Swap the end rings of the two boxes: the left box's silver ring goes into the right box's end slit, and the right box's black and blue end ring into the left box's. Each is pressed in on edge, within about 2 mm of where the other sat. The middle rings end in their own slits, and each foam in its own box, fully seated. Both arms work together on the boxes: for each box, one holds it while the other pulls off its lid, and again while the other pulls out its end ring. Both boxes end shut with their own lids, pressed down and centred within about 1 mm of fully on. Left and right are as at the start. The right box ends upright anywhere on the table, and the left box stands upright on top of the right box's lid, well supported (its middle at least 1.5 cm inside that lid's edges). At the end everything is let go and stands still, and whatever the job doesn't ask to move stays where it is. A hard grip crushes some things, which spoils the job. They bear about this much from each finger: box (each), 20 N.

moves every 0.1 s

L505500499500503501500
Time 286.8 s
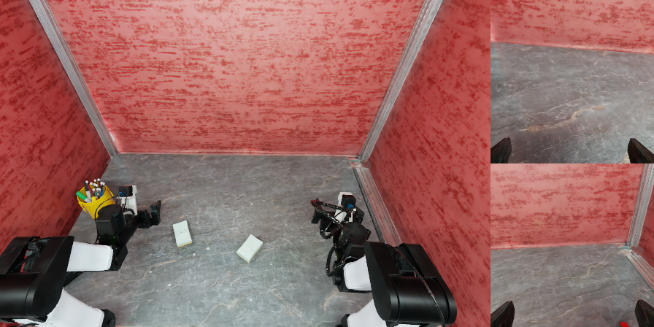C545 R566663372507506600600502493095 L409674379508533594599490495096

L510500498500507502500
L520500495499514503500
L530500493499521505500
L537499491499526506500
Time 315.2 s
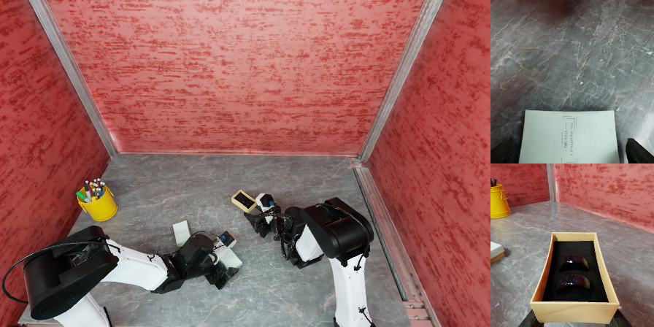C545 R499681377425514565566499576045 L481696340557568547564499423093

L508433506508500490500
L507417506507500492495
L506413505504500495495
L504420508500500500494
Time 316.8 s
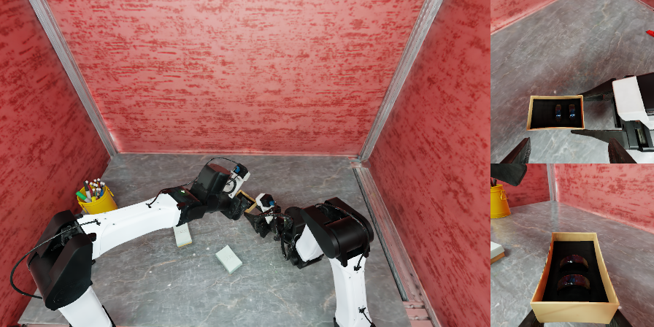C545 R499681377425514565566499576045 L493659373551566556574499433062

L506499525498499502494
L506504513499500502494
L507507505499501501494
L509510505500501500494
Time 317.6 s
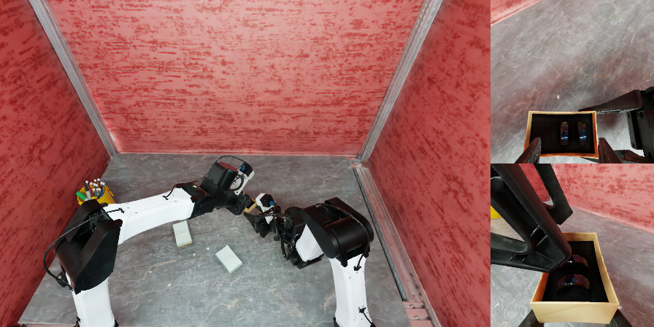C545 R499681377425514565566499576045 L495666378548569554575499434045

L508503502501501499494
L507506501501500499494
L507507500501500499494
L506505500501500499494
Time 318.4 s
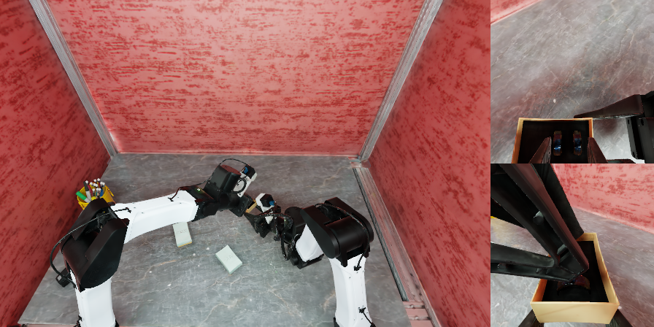C545 R499681377425514565566499576045 L497668379549568555575499434027

L502503499500500500494
L502503499500501500494
L502503499500501500494
L502502499500501500494
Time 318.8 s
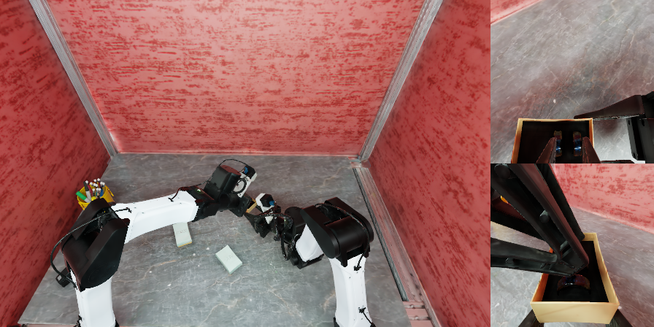C545 R499681377425514565566499576045 L497668379549567555575499434019

L502502499500501501494
L501501499500501501494
L501500499500500500495
hold
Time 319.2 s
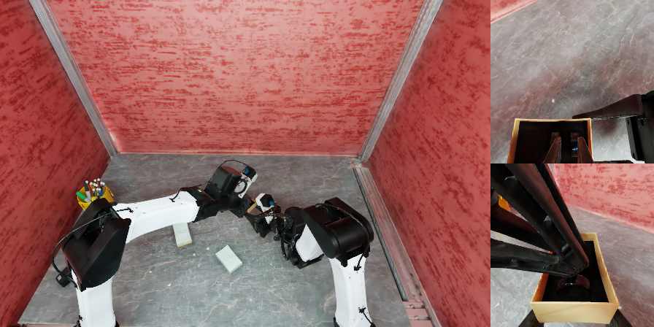C545 R499681377425514565566499576045 L498669378549568555575499434012

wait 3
L501500501
L503501501
L505502502
L506502502
L505501503
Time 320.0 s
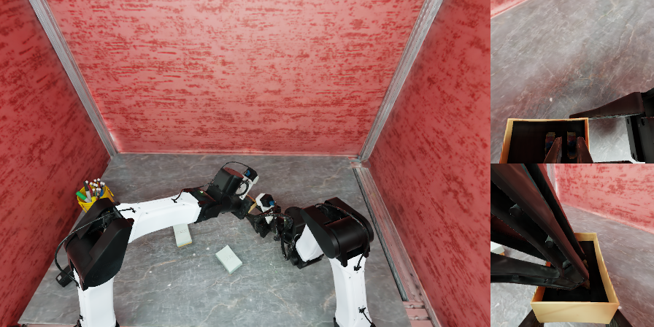C545 R499681377425514565566499576045 L498671378549569554575500434011

L505497504
L504494505
L504493505
L504492505
L504492504
L504492504
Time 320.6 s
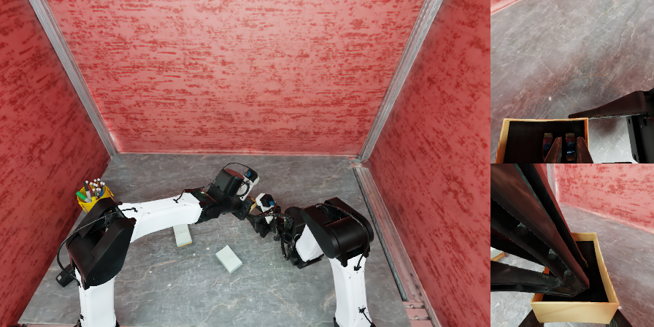C545 R499681377425514565566499576045 L499672378548569554575500434011

L503492504
L503493504
L501495503
L500498501
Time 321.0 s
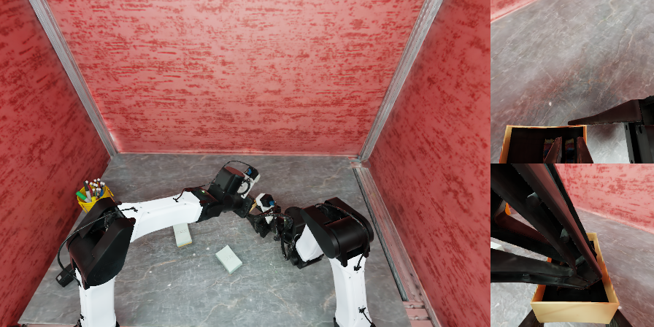C545 R499681377425514565566499576045 L500670379549567555575499434011

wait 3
L499503500
L499505500
L499507500
L499510500
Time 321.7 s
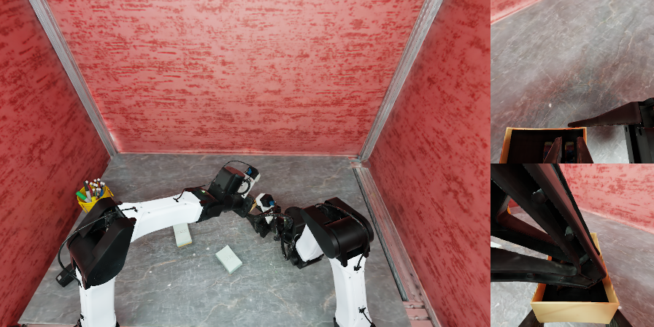C545 R499681377425514565566499576045 L500669379550567556575499434011

L498511499
L498512498
L497511497
L496511497
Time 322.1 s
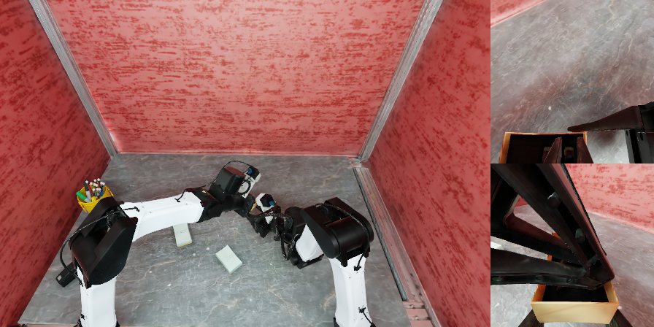C545 R499681377425514565566499576045 L501670380550566556575499434011

L496512496498500502500
L495512496498500502500
L496511496498500502500
L497507498
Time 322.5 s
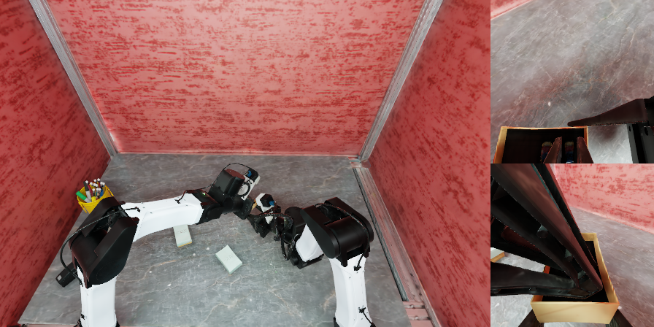C545 R499681377425514565566499576045 L500672379549567555575499434011

L499503499
hold
hold
L499500500500500501495
L499500500500500501495
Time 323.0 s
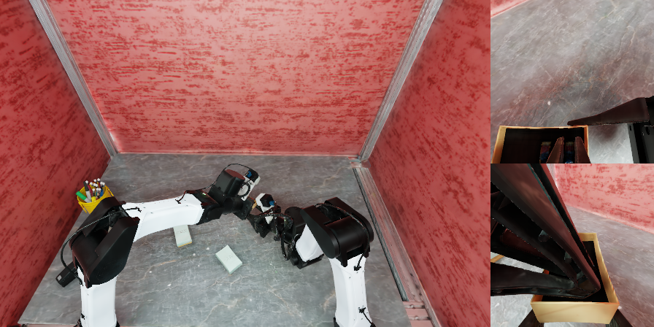C545 R499681377425514565566499576045 L500672379549567555575499434008

L499500500500500501495
L499500500500500500495
L499500500500500500495
L500497500500500500507
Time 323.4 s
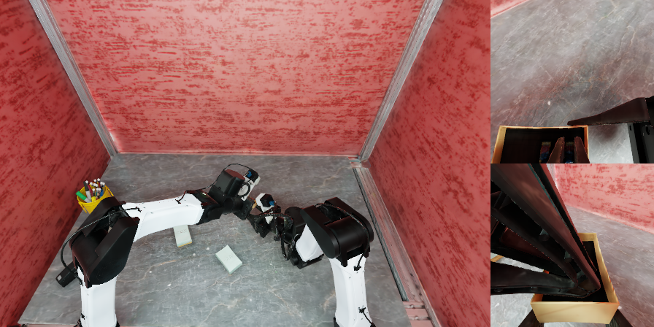C545 R499681377425514565566499576045 L500672379549567555575499434007

L501493501
L501489501501500499500
L500485501502500498500
L501485501
L501482501502501498500
L501479500503501498500
L501477500503500497500
L501474500504501497500
L500472500504500496500
L500471500504500496500
L501470500504500496500
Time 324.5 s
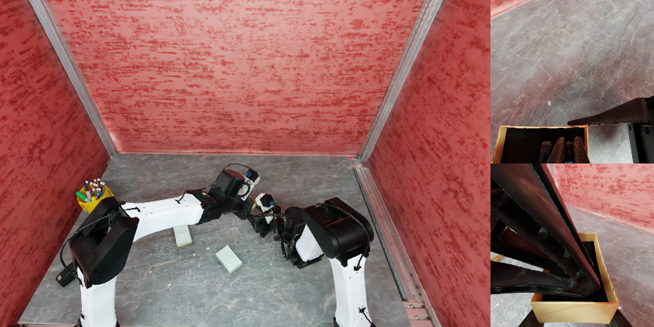C545 R499681377425514565566499576045 L500672379549567555575499434007

L501471500504500496500
L501472501504500496500
L500472501504500496500
L501472501504500496500
L501472501504501496500
L501475501504501497500
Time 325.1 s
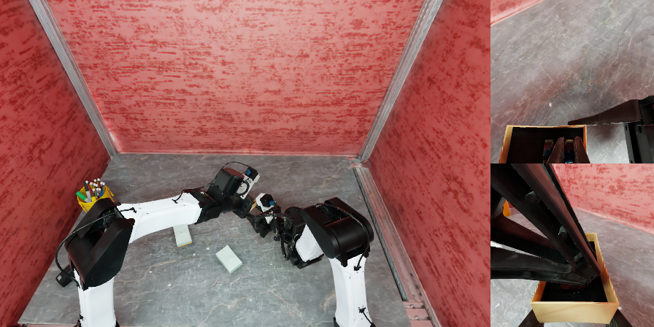C545 R498681377425514565565499576045 L500668379550565557575499434007

L502483501503501498500
L503493501
L502500501
L501502501
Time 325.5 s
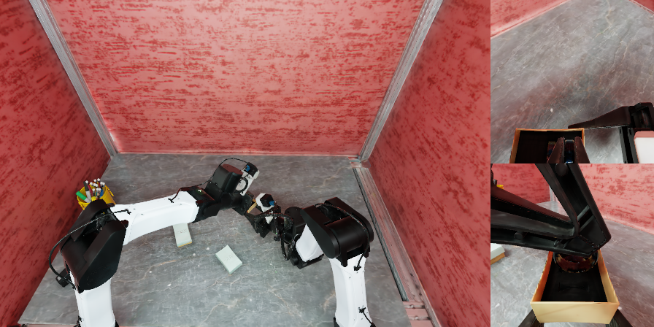C545 R498681377425514565565499576045 L500664379552563558575499434007

L501502500
L501502500
L501503500
L501503500
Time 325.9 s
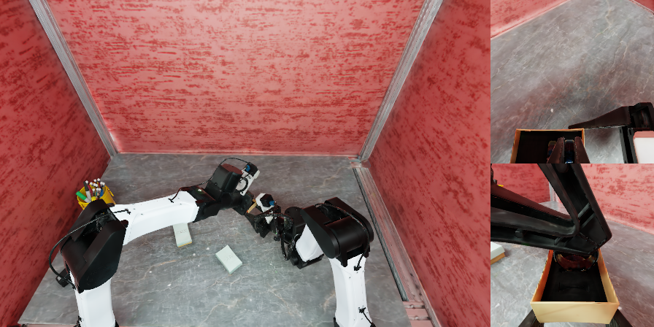C545 R499681377425514565565499576045 L500664379552563558575500434007

L501503500
L501503500
L500503500
L500503500
L500503501
L500503500
L500503500
L500503500
L500503500
L500503500
L500502500
L495500494
L489498487
L478497477
L467494470500499499500
L464484469502498497500
